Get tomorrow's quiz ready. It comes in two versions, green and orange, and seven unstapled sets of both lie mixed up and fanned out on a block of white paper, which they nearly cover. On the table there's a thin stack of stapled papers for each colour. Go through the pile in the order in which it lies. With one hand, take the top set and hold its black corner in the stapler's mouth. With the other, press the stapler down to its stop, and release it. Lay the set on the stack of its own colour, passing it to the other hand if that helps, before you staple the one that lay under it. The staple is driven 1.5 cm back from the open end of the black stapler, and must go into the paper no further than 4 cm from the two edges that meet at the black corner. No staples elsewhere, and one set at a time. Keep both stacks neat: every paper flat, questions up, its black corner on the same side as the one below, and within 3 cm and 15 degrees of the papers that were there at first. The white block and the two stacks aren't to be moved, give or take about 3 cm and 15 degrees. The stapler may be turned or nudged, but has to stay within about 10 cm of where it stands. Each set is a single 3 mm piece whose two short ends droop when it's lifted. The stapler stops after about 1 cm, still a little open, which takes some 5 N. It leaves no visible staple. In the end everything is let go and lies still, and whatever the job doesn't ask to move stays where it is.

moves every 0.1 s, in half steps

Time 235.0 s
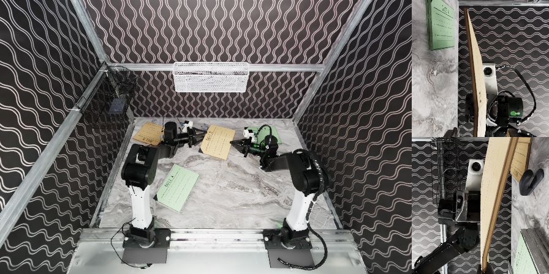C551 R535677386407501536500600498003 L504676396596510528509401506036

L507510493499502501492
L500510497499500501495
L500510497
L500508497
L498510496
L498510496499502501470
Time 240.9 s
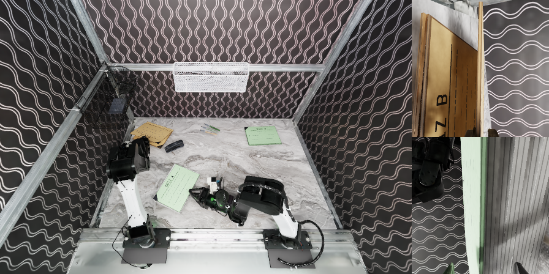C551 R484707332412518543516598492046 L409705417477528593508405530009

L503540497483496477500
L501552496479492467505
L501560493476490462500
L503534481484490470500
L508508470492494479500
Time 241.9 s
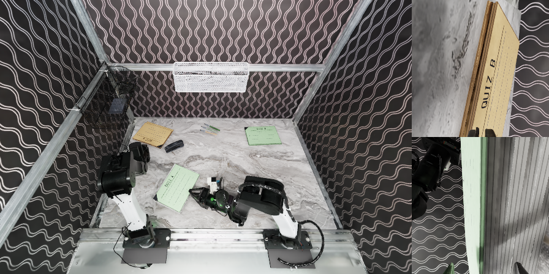C551 R484707332412518543516598492046 L413703399483549586499413549007

L557416384460568544500
L574460386459574554500
L582500388458576559500
L583532394459578563494
L581536398463578564494
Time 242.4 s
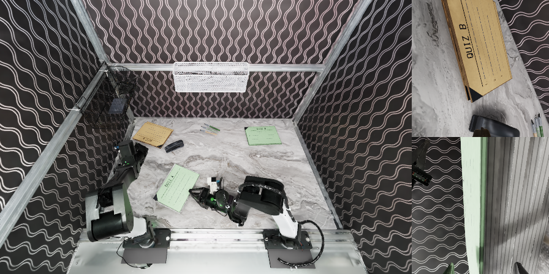C551 R484707332412518543516598492046 L422688382497557582550430551000

L583534403471580565500
L580530406475582566500
L572534406479582565500
L568536405479582565500
L565538402482584562500
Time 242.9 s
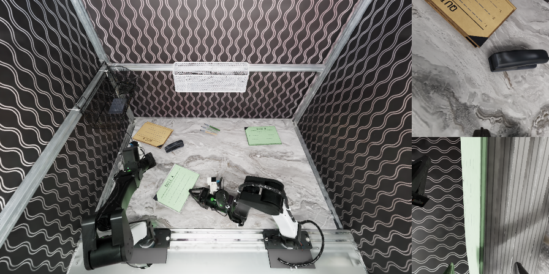C551 R484707332412518543516598492046 L435690368509567574590464522000

L565538402483584560500
L561542404486582554500
L558548407484582550500
L549566420479570538500
L542582433474560528500
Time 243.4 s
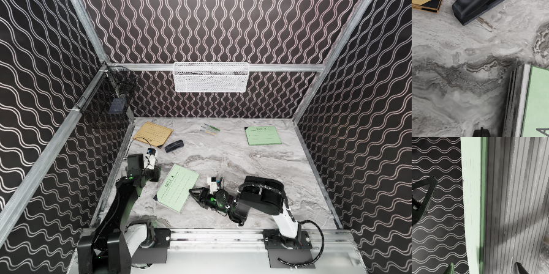C551 R484707332412518543516598492046 L443695354517576563598495479000

L534578447475546518500
L529566459481536512500
L521540471489524506500
L517524478493514502500
L515514484496508499500
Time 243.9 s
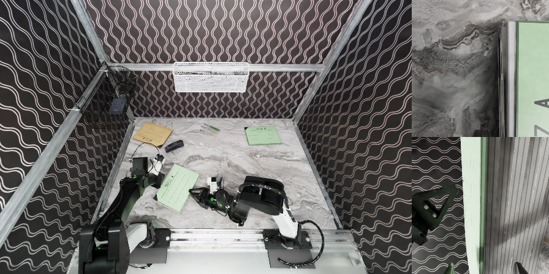C551 R484707332412518543516598492046 L446703350520582553593501464000

L513512485496506496500
L512512484496506496500
L512512484496504496500
L511512485496504496500
L508506491
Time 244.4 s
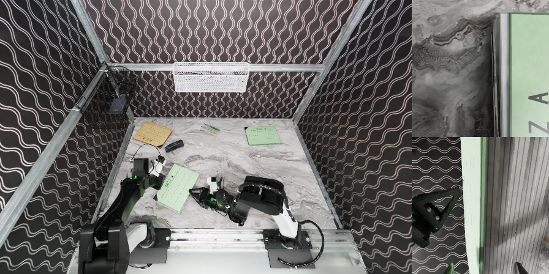C551 R484707332412518543517598492046 L447705349521583551592500462000

L505500494
L503500497
hold
hold
hold
L506500497
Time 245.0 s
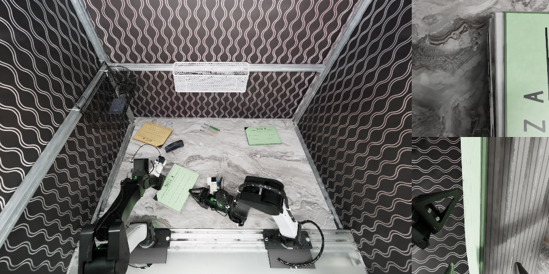C551 R484707332412518543517598492046 L447705348523583551592499461000

L510502495499504501500
L513502495499506501500
L511504497
L508504497499504501500
L506504497
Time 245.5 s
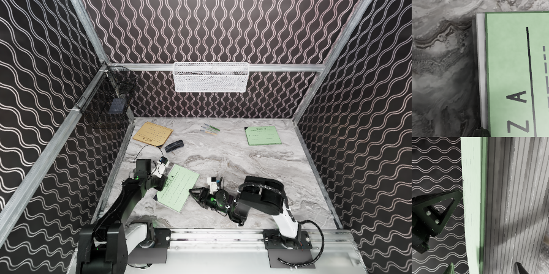C551 R484707332412518543517598492046 L450705347525583550590499457000

L500504497
L500506497
L497504500
L496502502
L496502502
L496502502
L496502502
L496502502
L496502502
L496502502
L496502502
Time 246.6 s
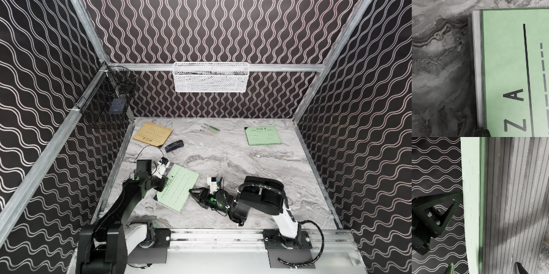C551 R484707332412518543517598492046 L451706347525583549590498456000

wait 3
L500502500
L506500500500502500500
L510500498500504500500
L514500496499506499500
L514502496499506499500
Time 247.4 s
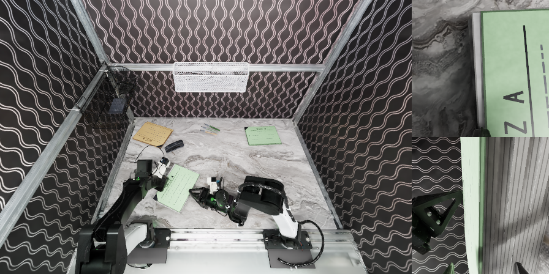C551 R484707332412518543517598492046 L451706347524583550590500456000

L515502495499506499500
L515502495497506497500
L513502495497504497500
L510502495
L510502495
L510502495
L510502495
L510502495
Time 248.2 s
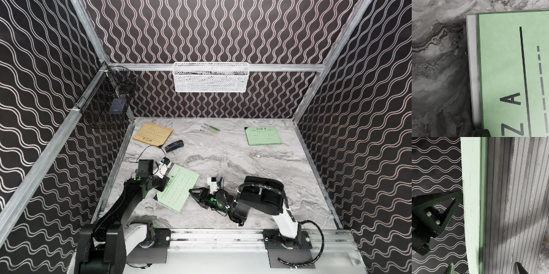C551 R484707332412518543517598492046 L452706347525583550589501454000

L508502494
L507500495
L505500494
L505500494
L505500494
L504502496
L503500497
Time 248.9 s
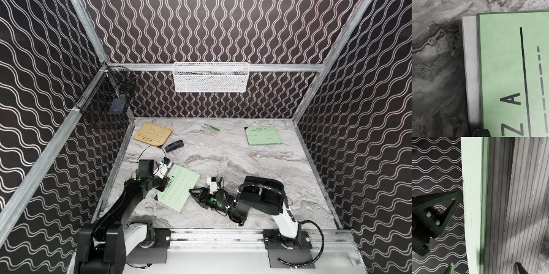C551 R484707332412518543517598492046 L453706347526583549589500454000

L501500496
hold
hold
hold
hold
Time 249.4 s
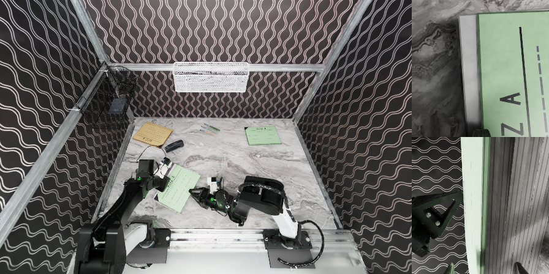C551 R484707332412518543517598492046 L453706347527583549589499453000

hold
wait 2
L501500499499502501500
L506500500500504503500
R500500500500502500495 L503482511503504503500
R500500500500500500495 L500464527507502501500
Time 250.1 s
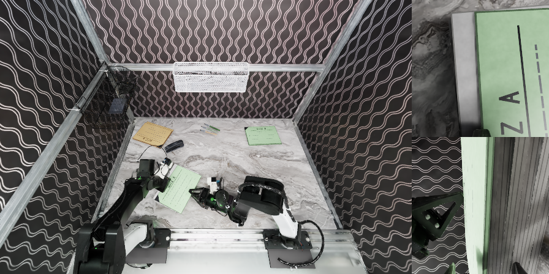C551 R484707332412518543517598492043 L454706345528584546588497452000

R500500500500502500491 L492434541504500501500
R500500500500502500494 L487406556507500501500
R500500500500502500461 L488386578504490493500
R500500500500500500464 L489386590496480483500
R499480501500500500486 L495404609482464470500
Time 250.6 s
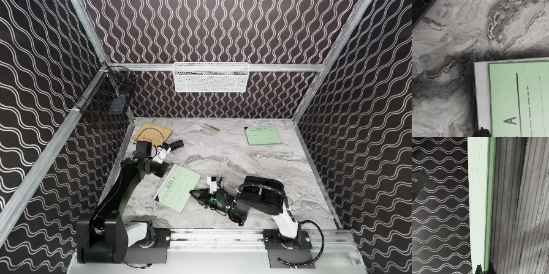C551 R484706332412516544515599493005 L454690355529585544589493455000

R501470499 L502418626468450458500
R505438507497502497500 L505444637461440451500
R509410514 L507464641456434447500
R529422554499512499497 L508490634454434447500
R547440591500520503497 L509506633451434450500
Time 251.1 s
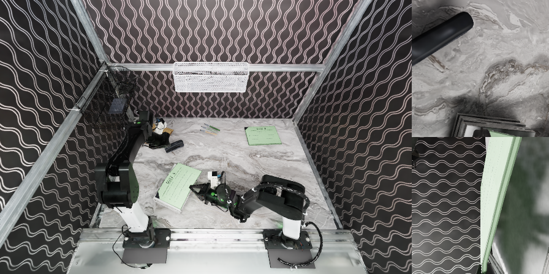C551 R486693336413516547514599493003 L457681385541586531591458496000

R560466630503526506497 L509528621455440457500
R559472643506528511497 L510542614459446462500
R555468645512526514497 L510554593467458470500
R551472641513524512497 L512558582479468478500
R552486639510522507497 L517566559488480486500
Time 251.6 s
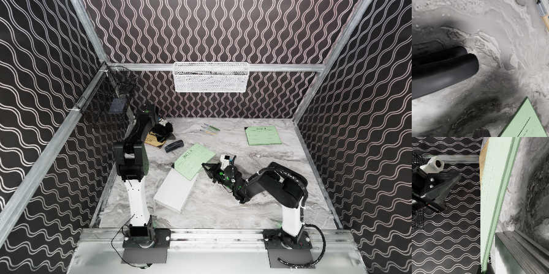C551 R501694367428516567512599490003 L460693403551584519577446534000

R553494640509522502497 L519570547495488493500
R553500640508522500497 L519556547506494497500
R556510640508524497497 L518542549511496499500
R548516635507522495497 L506522544514498499500
R542518633505520494497 L499512537514498499500
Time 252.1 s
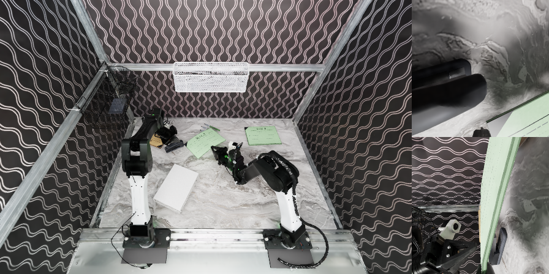C551 R513698397443515581511599490003 L464702406552584516575446539000

R508522602501512493497 L493508531513498501500
R481524575498504493498 L492506530513498501500
R465524541495498493498 L493506529511498502500
R459522522496494496498 L491506527511498502500
R472510507497496497498 L493508523510498501500
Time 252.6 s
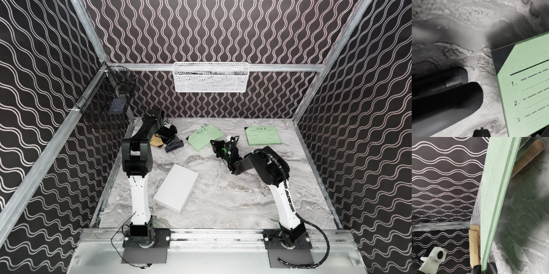C551 R511705410446519582515598487003 L464702408552583519574445538000

R482498502 L494506519507498501500
R490490502 L496504510
R493484505 L497504503
R493482505506498503498 L497504500
R493480505506498503498 L499504499
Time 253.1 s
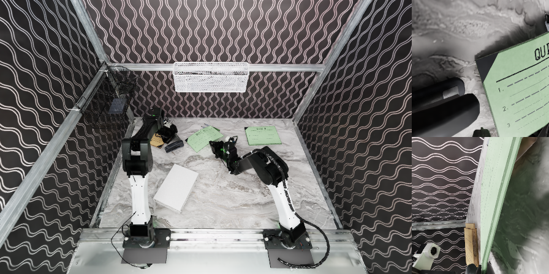C551 R510706410446521581516598485003 L464702410552582522574443536000

R493482505506498503498 L497504497
R494484503 L498504496
R496490502 L497502497
R497492500
R497492500
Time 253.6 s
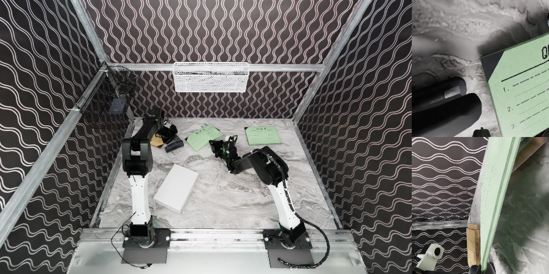C551 R510705410446520582516598487003 L464703410552583522574444536000

R497492500
R497494500
R499494499
R500496500
hold
hold
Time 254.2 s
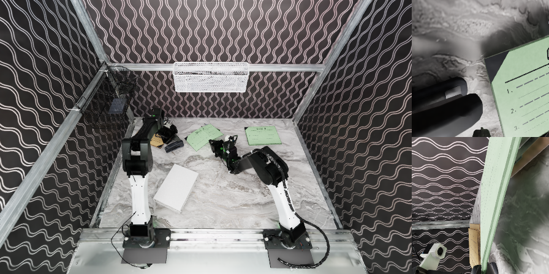C551 R510704411446519582515598488003 L464703410552583522574444537000

hold
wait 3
R491500495
R484500488499498501498
R472502480500494500498
R468500476501492499498
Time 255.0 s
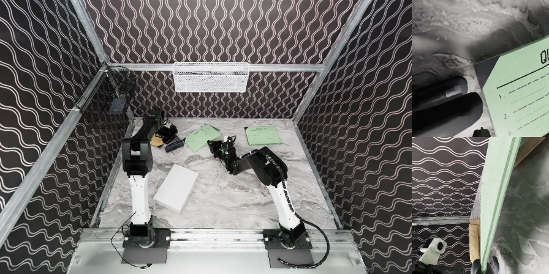C551 R506704409444519580516598488003 L464703409552583521574444537000

R468502476503492497498
R468502476503492494498
R472502477503492494498
R475504480501494496498
R485504489
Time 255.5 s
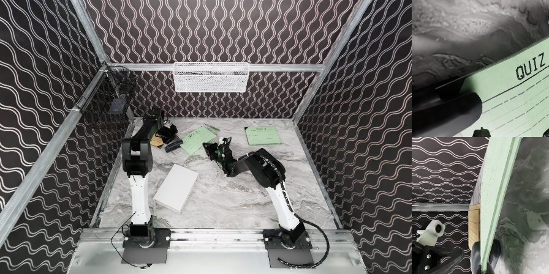C551 R500704404439518577518598491003 L464702409552583521574444537000

R494504495
hold
R501504501
R503504500
R503504500
R501504501
R501504501
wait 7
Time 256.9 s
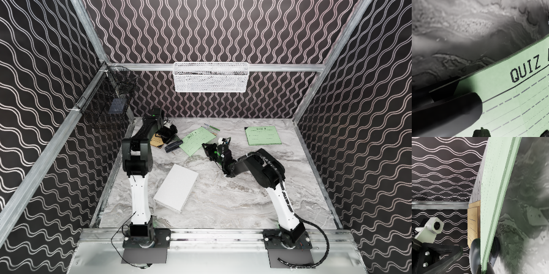C551 R499704403439519577519598491003 L464702409552583521574444537000

hold
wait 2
L501512499497500500500
L500524497494500500500
L500538494492500500500
L500546492489500501500
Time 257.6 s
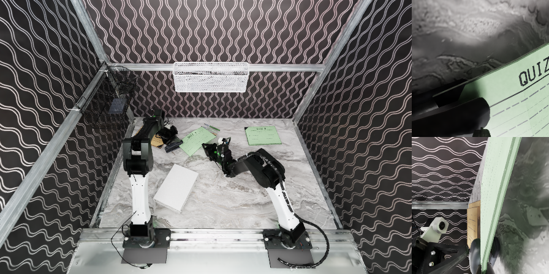C551 R499704403439519577519598491003 L464706409552583519574445538000

L501544490489500501500
L501540490489500501500
L499536489490500502500
L499534486490500502500
L498532485490500502500
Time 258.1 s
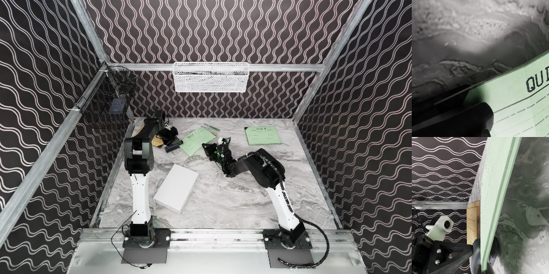C551 R499704403439519577519598491003 L464708410552583518574445539000

L498532485490500502500
L498532485490500502500
L498532485490500502500
L498530485492500503500
L498528485492500503500
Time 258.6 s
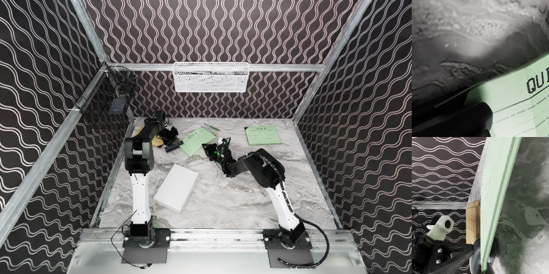C551 R499704403439520577519598490003 L465709410553583518574445539000

L498524485492500503500
R500494500 L498520485492500503500
R500494500 L498518487493500502500
R500492500 L498516487493500502500
R500492500 L498516487493500502500
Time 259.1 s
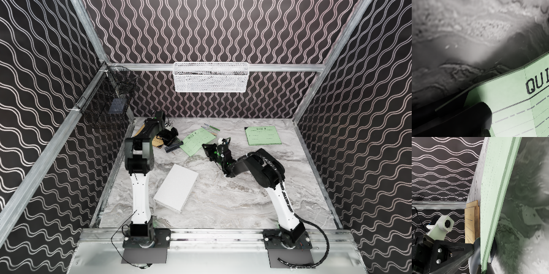C551 R499705403439520577519598490003 L465709410553583518573444539000

R500492500 L498516487493500502500
R500492500 L498514487493500502500
R500492500 L498516487493500502500
R500492500 L498514487493500502500
R500492500 L498516487493500502500
R500492500 L498516487493500502500
R500494500 L498516487493500502500
R500494500 L498516487493500505500
R500494500 L498486493500500503500
R500494500 L500456497507500501500
R500496500 L503424503517500499514
R500496500 L505392510525502499506
R512498508501502501498 L506364511527502497518
R522502515497506500498 L506344514527502497513
R551492533496512502498 L506346517525502496519
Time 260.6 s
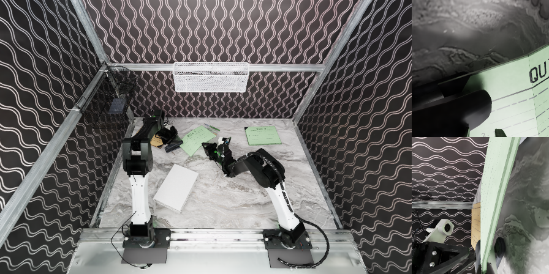C551 R499702404439516577517598493003 L464705408552583518574445539020

R579478550493518505498 L510344522528502496510
R616458551493526507498 L509380519524502495505
R636438540492528509498 L509418517518502495500
R644432523490528508498 L509428517518502495500
R645438516489528506498 L508426521521502495500
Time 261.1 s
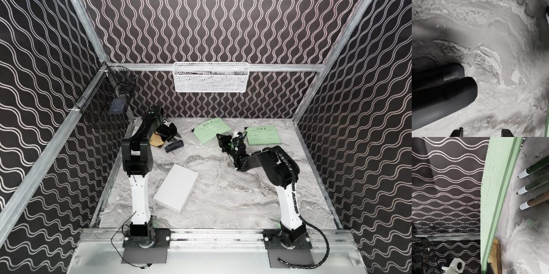C551 R524690413453511587509599493003 L464699408552584517574446540029

R651466510486526504498 L510424525524502495500
R655496505482526502498 L510424525524502495500
R659522501479524500498 L510424525524502495500
R656534498480524498498 L510424525524502495500
R651534497482522499498 L510428525522502493500
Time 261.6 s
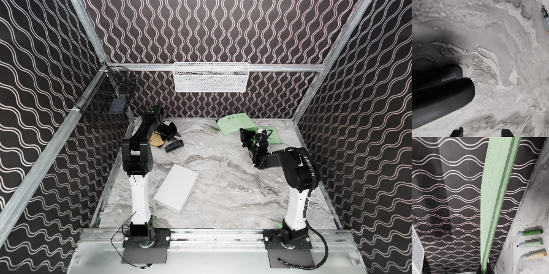C551 R558685416472512595505599489003 L464697409551584519574446539029

R649532497484520499498 L509434519520502493500
R649542497482522499498 L509448514517502494500
R647556496479522500498 L507468507510502495500
R634564495479522500498 L504492504
R623576493477522501498 L503508500
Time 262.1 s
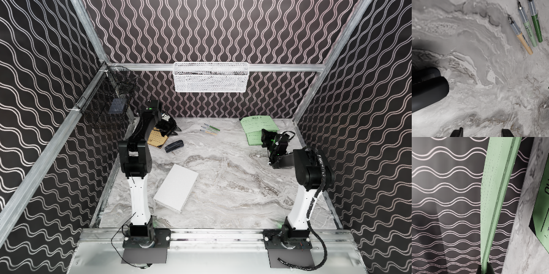C551 R591688418492515599502599485003 L465688411554580526573440533029

R579594491477514501498 L500512500
R542612489477506501498 L500512500
R512608490480500501498 L500512500
R497592489483496501498 L500512500
R495562490489498501498 L500512500
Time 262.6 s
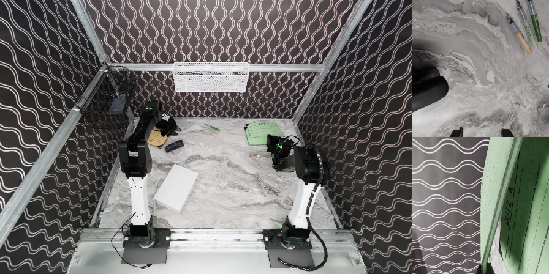C551 R599700417498520598501598480003 L465688411554580526573440533029

R495544493489498501498 L500512500
R497536492489498501498 L500512500
R497540492486498501498 L500510500
R498542490486498501498 L500510500
R498542490486498501498 L500508500
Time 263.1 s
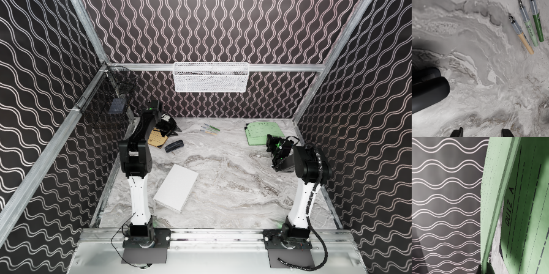C551 R599700417497519598501598481003 L465689411554580525573440533029

R498540490486498501498
R497538492489498501498
R498530493490498499498
R498518496494500500498
R500506497
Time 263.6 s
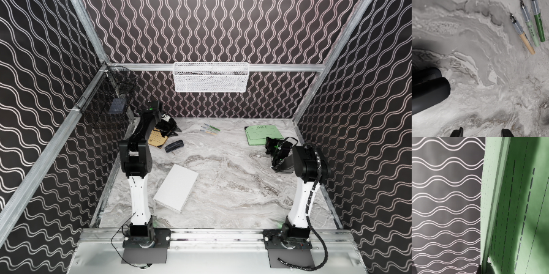C551 R599705416496524597501597476003 L465689411554580525573440533029

hold
hold
hold
hold
R501488501500500500514
R500480503
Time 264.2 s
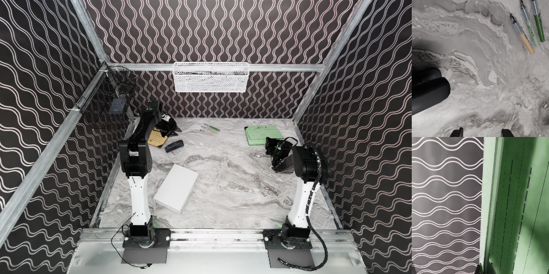C551 R599705416496525597501597475005 L465689411554580525573440533029

R500494500490500499507
R500506500483500498500
R501506501479500497500
R503500506479500497500
R503484500487500496500
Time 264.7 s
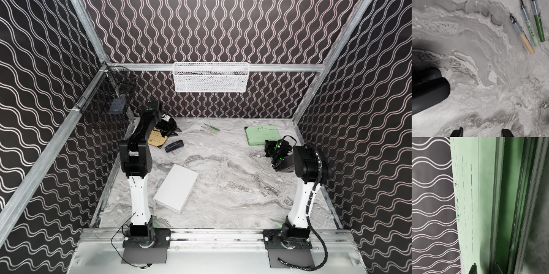C551 R599713414496539592501592461013 L465689411554580525573440533029

R504472490
R504456463
R504448439
R504426436504500498513
R508408450506500500513
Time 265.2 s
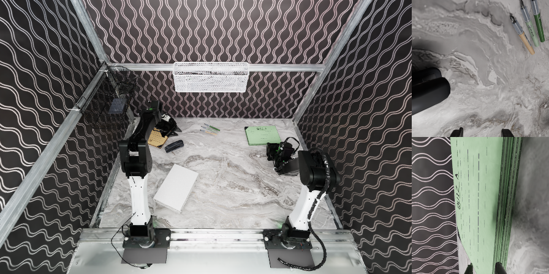C551 R599706404496541591502591459022 L465689411554580525573440533029

R507416469506500500511
R505438477
R501476484
R499498486494500500500
R501500490
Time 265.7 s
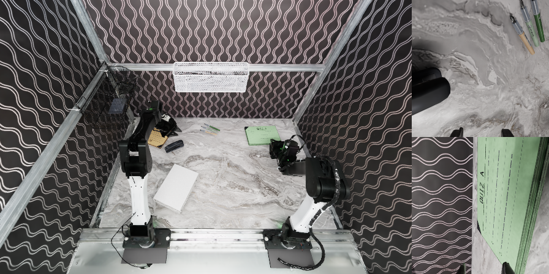C551 R599698402496539592502592461029 L465689411554580525573440533029

R501494493
R501490496
R503488497
R501488499
R501490499
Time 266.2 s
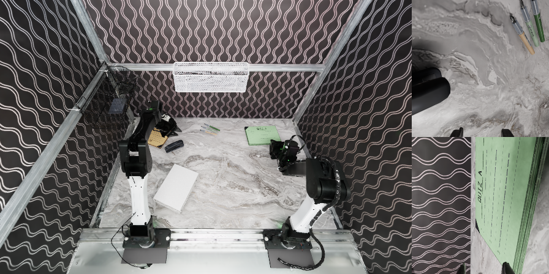C551 R599697401496540592502592461029 L465689411554580525573440533029

R503494500
hold
hold
hold
hold
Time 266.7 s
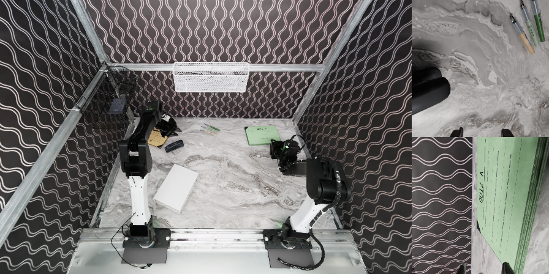C551 R599697401497539592502592461029 L465689411554580525573440533029

hold
hold
hold
hold
hold
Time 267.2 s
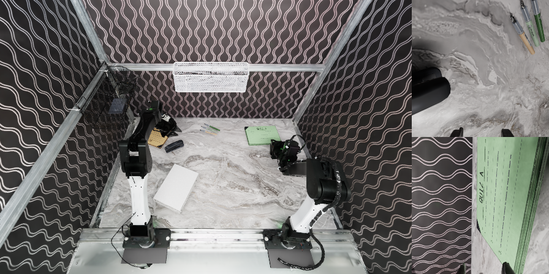C551 R599697401497539592502592461029 L465689411554580525573440533029

hold
hold
hold
hold
hold
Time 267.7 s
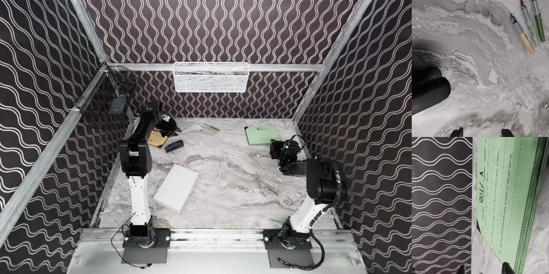C551 R599697401497539592502592461029 L465689411554580525573441533029

done
